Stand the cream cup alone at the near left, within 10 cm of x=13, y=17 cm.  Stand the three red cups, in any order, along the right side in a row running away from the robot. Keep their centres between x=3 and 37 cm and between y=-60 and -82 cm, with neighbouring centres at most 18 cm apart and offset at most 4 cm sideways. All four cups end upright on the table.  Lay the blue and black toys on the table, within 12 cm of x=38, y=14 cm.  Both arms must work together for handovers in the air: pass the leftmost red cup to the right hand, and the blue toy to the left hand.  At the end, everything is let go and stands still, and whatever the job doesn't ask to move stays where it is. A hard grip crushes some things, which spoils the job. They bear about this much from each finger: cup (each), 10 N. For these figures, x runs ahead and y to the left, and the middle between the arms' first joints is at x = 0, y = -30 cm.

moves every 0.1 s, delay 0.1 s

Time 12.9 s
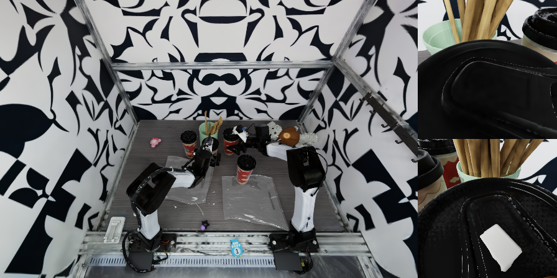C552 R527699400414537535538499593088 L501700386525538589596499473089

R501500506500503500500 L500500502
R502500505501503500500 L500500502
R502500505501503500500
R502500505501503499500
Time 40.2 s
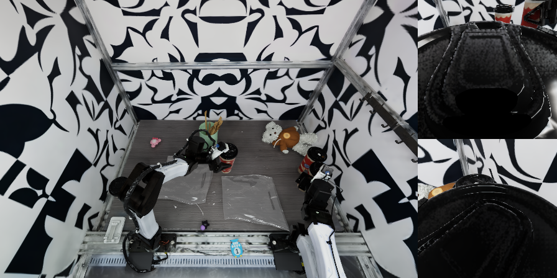C552 R621687341552534578583501444077 L524689363591537518518503402075

R530504507500507499500 L528515474496518502500
R525499509502506498500 L528515474496518502500
R518496510503504497500 L528515474496518502500
R515495511504503497500 L527516473496518502500
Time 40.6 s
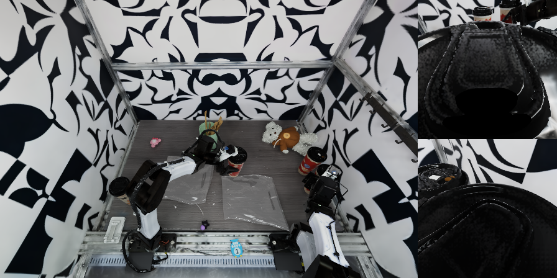C552 R631693342559540570576499436077 L533688357593537503502503400075

R511496509504502497500 L526516474496517502500
R509500507503501498500 L525515475495516503500
R505501505503500498500 L522515478495515503500
R503505504502500498500 L519515480496514502500
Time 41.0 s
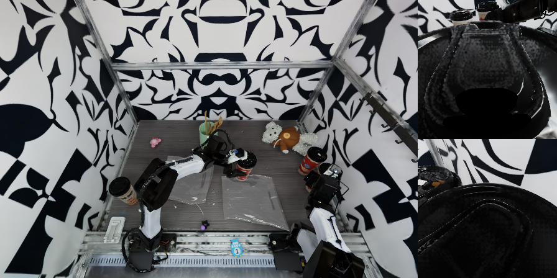C552 R634694344561539569575499434077 L543688351592537490488504401075

R501508502 L515516482496512502500
R500513500 L513518483495511503500
R498515499 L511517485495509503500
R498514499 L510516487495509502500
